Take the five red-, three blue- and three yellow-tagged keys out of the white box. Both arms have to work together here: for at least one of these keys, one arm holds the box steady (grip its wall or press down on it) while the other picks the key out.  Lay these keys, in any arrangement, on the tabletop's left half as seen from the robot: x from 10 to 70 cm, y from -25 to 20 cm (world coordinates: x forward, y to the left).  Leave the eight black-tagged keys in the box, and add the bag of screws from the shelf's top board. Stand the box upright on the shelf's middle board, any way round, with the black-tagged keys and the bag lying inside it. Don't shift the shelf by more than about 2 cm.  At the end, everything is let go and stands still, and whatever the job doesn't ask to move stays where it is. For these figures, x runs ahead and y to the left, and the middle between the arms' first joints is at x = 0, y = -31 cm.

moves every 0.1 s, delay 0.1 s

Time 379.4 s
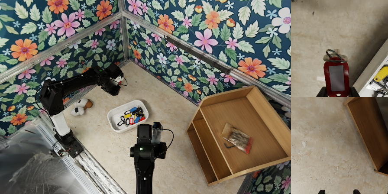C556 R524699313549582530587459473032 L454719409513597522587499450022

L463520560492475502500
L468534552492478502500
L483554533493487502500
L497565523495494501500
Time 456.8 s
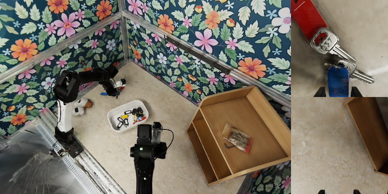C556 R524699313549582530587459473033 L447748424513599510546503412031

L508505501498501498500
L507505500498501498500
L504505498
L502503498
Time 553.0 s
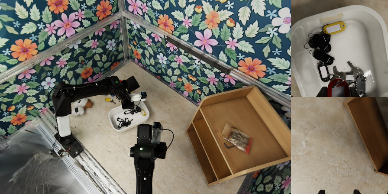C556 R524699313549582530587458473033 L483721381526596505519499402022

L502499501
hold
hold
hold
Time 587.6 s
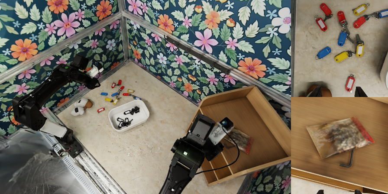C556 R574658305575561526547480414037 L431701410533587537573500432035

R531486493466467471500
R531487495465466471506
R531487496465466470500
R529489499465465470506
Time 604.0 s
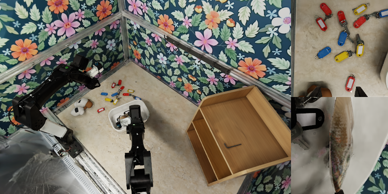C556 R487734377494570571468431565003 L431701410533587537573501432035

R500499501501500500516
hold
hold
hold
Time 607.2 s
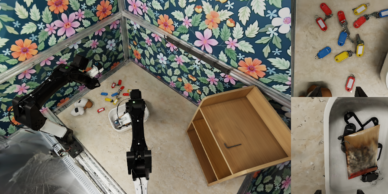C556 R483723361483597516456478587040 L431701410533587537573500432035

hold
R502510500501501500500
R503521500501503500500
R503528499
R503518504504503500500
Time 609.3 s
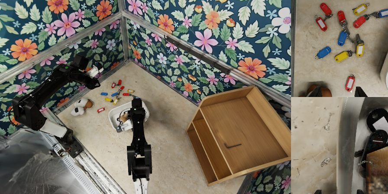C556 R484744360483597515458479588040 L431701410533587537573500432035

R501489501
R501493502
R501498501
R501502499
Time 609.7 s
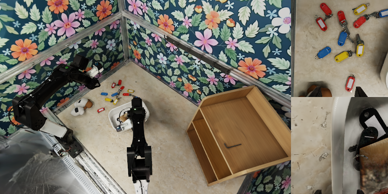C556 R484741361483597518459477588040 L431701410533587537573500432035

R501503499
R500503499
R500502500
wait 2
R500501500500500499460
R500502500500500500460
R500502500500500500482
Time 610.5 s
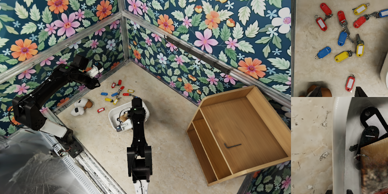C556 R484741361483597518459477588012 L431701410533587537573500432035

R500501500499500500495
R499501500499500500495
R499501500500500500495
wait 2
R500482498
R501463497500502500495
R504445492500508501495
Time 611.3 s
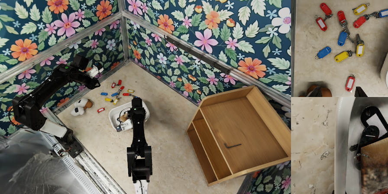C556 R485740360484597516459479589005 L431701410533587537573500432035

R506433490503513501495
R509434484504519501495
R512433481505523501495
R513437481507526501495
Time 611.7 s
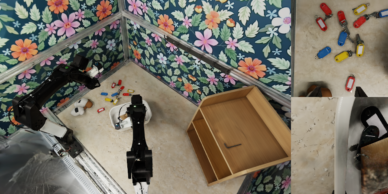C556 R486728355487598514470483594005 L431701410533587537573500432035

R515445480506527500495
R515452480505528500495
R514455481505528500495
R515455481505528500495
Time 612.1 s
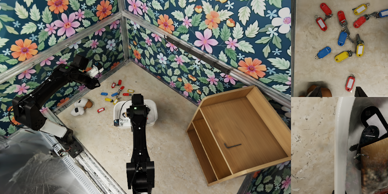C556 R490714348492598518495482598005 L431701410533587537573500432035

R516453480506528500495
R517454479506528499495
R519455478507528499495
R521459477507528499495
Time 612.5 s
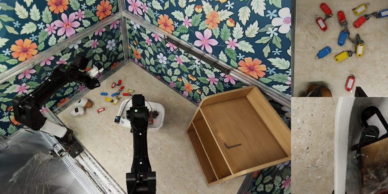C556 R494704341497598519521482596005 L431701410533587537573500432035

R523462477506528499495
R525467476506529498495
R527470476506529498495
R529474474506528498495
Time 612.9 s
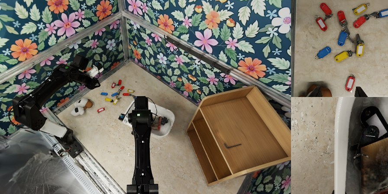C556 R500696333503598519546482587005 L431701410533587537573500432035

R531476474506528498495
R534480473506528497495
R535484473507527496495
R536486473507527496495
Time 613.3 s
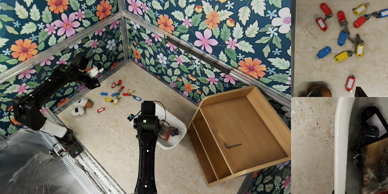C556 R509693323508598517568482571005 L431701410533587537573500432035

R537487474507527496495
R527486486507519496495
R525488487507517495495
R524489488506516495495
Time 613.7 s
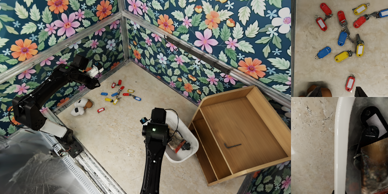C556 R519691315513598515584481551005 L431701410533587537573500432035

R524490486506516495495
R520488491507512495495
R518489492506510495495
R516489494506508495495
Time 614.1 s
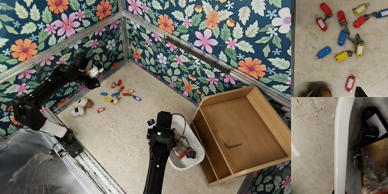C556 R524691310515598513590481539005 L431701410533587537573500432035

R515490494505508495495
R515490494505507495495
R514490494505507494495
R514490494505506494495
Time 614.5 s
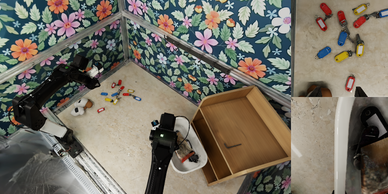C556 R526691308516598512593481532005 L431701410533587537573500432035

R514490494505506494495
R514490495505506494495
R512490497504504494495
R509490499504503494495
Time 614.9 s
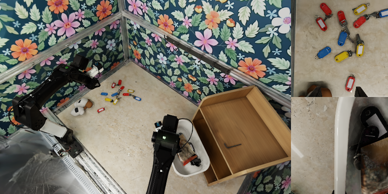C556 R528691306517598511594481527005 L431701410533587537573500432035

R508490500504501494495
R508490501505501494495
R507490501505501494495
R508490501505501494495
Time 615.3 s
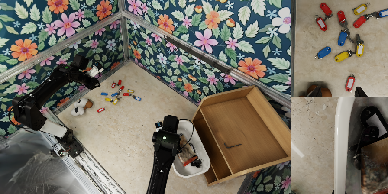C556 R529691306517598511595481526005 L431701410533587537573500432035

R507491502504501495495
R505494503503500496495
R504498504502500498495
R502499504
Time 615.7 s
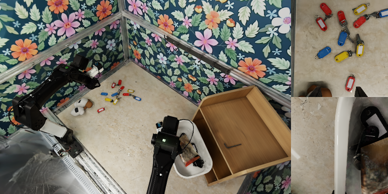C556 R530689305521597513594476524005 L431701410533587537573500432035

R501499503
hold
hold
hold
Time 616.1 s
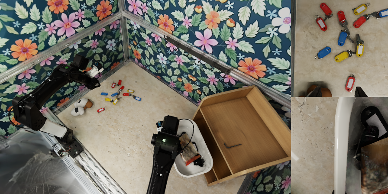C556 R531689306522596515594475524005 L431701410533587537573500432035

R512500503
R524499506
R534499509
R536500514
R534504516500496501495
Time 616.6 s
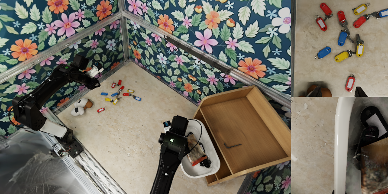C556 R539688306524596514594474520005 L431701410533587537573500432035

R534505517500495502495
R534509517500495502495
R535511517500495503495
R532515517500495504495
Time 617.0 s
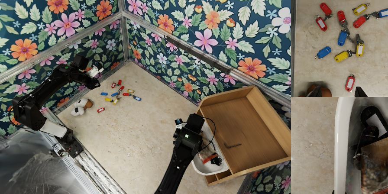C556 R552689309524596513594474520005 L431701410533587537573500432035

R529515516500495504495
R522513515501495503495
R516512514501495503495
R513511513502496503495
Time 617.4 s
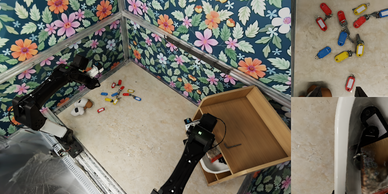C556 R562693311522597512595476521005 L431701410533587537573500432035

R511510512502496503495
R510510512502497503495
R508509511502497502495
R505509511502497502495
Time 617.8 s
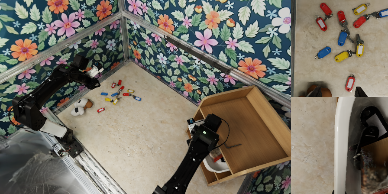C556 R565695312521597512595477522005 L431701410533587537573500432035

R503510510502497502495
R502513509502498503495
R501515508501498503495
R500515507500498504495
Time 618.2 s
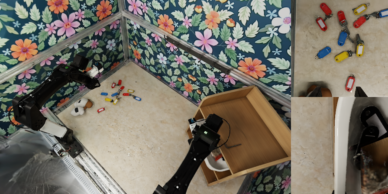C556 R567696313522597513594475523005 L431701410533587537573500432035

R499512507500498503495
R499510507501498503495
R499510506501498503495
R498510506500498503495
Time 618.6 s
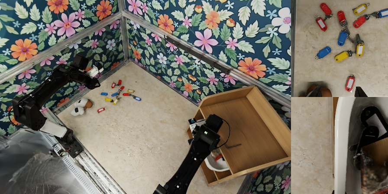C556 R567697313522597513594475523005 L431701410533587537573500432035

R498509505500498503495
R498508505500498503495
R498506504
R498504502
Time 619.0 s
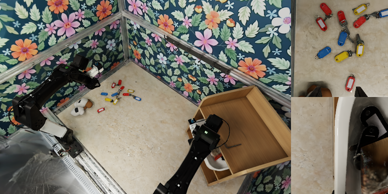C556 R567699314521597514594477524005 L431701410533587537573500432035

R499502501
R499502501
R499502501
R499502501
R499502501
R499502501
R499502501
R499502501
R499502501
R499502501
R499502501
R499502501
R499502501
R499502501
R499501501
R499501501
R499501501500500501531
R499501501500500501531
R499500499499500500522
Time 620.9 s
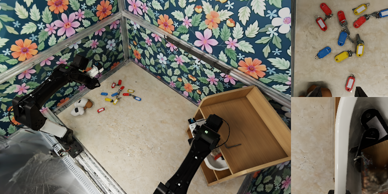C556 R567700315519597515594478524024 L431701410533587537573500432035

R499495494
R499493492
R500493492498501498500
R500493492
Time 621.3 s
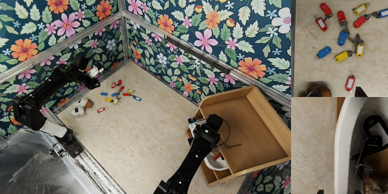C556 R567701316517597515595479525035 L431701410533587537573500432035

R500493493
R496479493501501494500
R493466493503501491500
R491455492504501488500
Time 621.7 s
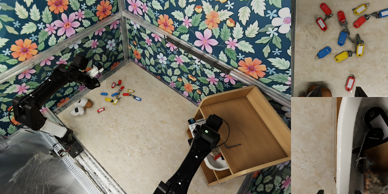C556 R567699314520597513594477524035 L431701410533587537573500432035

R489452493504500487500
R492469496502501491500
R496487497500502496500
R500501498
